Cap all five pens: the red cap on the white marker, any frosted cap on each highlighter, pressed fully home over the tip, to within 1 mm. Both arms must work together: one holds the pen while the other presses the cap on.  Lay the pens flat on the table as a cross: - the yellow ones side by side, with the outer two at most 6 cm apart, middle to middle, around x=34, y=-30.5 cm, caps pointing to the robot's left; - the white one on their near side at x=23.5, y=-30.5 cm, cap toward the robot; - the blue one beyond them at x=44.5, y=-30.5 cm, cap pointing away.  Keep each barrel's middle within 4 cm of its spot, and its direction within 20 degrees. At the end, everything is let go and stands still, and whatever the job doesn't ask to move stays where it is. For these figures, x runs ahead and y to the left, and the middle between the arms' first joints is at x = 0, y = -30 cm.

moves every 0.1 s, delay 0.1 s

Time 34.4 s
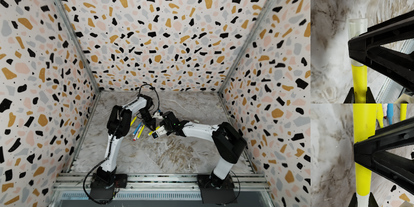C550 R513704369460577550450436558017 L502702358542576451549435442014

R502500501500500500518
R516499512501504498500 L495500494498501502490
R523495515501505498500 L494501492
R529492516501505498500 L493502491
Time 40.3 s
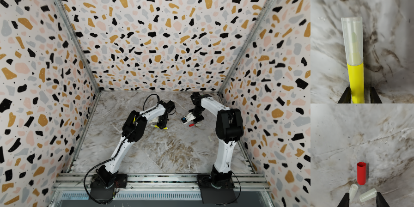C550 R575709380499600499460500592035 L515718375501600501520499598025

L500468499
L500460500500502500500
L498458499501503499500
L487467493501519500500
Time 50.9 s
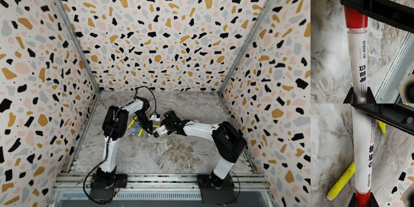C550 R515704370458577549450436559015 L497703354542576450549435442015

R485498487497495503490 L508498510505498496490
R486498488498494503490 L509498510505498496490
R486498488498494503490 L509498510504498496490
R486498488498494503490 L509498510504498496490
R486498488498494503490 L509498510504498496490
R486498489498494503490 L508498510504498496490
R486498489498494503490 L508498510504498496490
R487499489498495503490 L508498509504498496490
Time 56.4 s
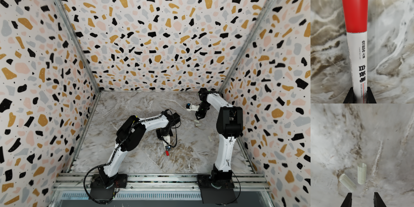C550 R587709388498600499547501588029 L519716348499600498403498477015

L477509496500503510490
L477507496500503510490
R498499501 L477505496500503510490
R498500501 L477505496500503511490
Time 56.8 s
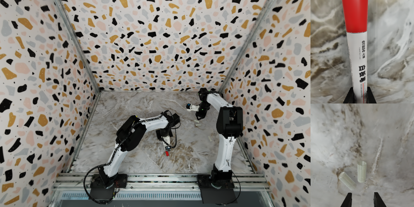C550 R587709388499600499547501588029 L519717348499600498403499477015

R498500501 L477504496500503511490
L477504496500503511490
L477504496500503511490
L478503495499503510490
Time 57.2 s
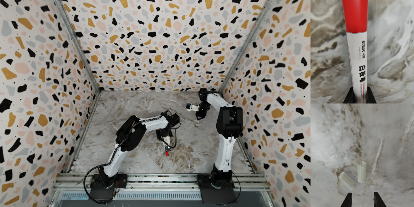C550 R587709388499600499547501588029 L518718348497600499402497478015

L482502495499502508490
L488500497499501505490
L494500498
L497499500
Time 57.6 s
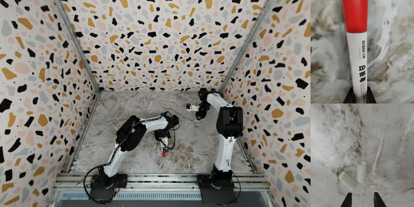C550 R587709388499600499547501588029 L514718347490599499402490480015

hold
hold
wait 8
L501499500500500499514
L501499500500500499513
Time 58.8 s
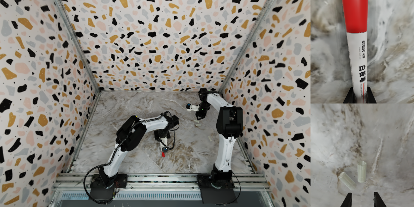C550 R587709388499600499547501588029 L513718347489599498403489481016

L502499500500500499511
L503498501
L503498501
L502498501
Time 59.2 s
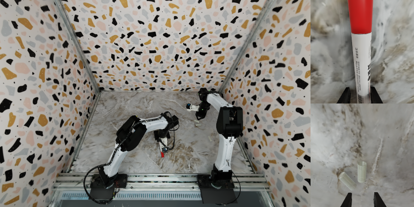C550 R587709388499600499547501588029 L513719347489599498403489481027

L503493501
L503488501
L503478501
L502467501
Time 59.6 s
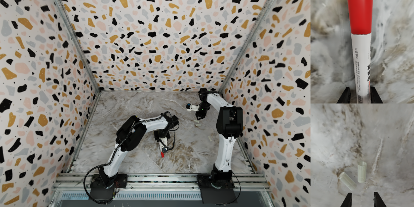C550 R587709388499600499547501588029 L513718346489599497403488481027

L502461503501499499500
L500459502501498499500
L494470502499487499500
L489480502496477499500
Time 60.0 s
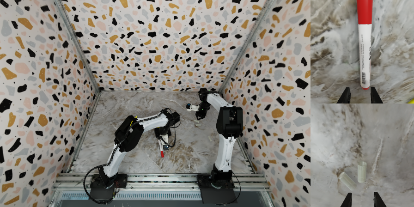C550 R587709388499600499547501588029 L514708347491600499403491479027

L482488507495463497500
L478491513495454496500
L475492517495444493500
L472494518495438492500
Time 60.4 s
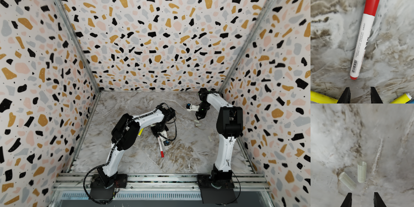C550 R587709388499600499547501588029 L507707351496599491417491444027

L471496521496431489500
L471496526498427488500
L471496529501424486500
L471495533503422486500
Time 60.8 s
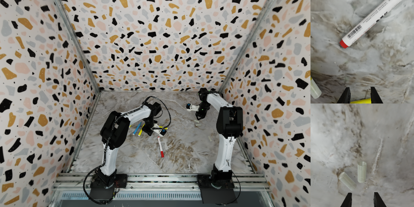C550 R587709388499600499547501588029 L493707357510599488472491405027

L471495534506423486506
L471495537508424487506
L472495536510428488500
L472495536512431490500
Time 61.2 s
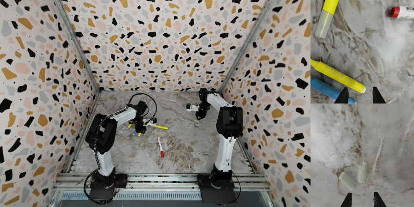C550 R587709388499600499547501588029 L480707362521598504543494410032

L474495534512439492500
L474494533513446495500
L479494530512457497500
L483494526510467498500
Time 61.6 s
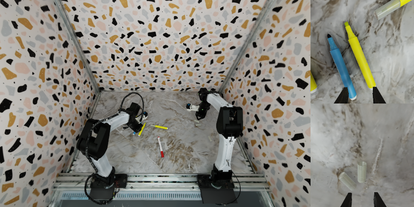C550 R587709388499600499547501588029 L472708366519596520582496443032

L489494522509478499500
L493494518508486499500
L495494515507491500500
L496493514507494500500
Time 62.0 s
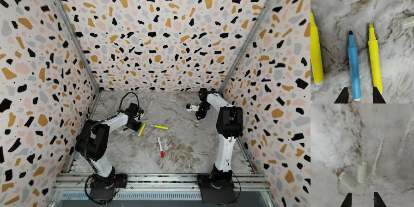C550 R587709388499600499547501588029 L470708368516596524589497455032

L497493514507495500500
L497493514507495500500
L497494512506496500500
L498497508504498500500
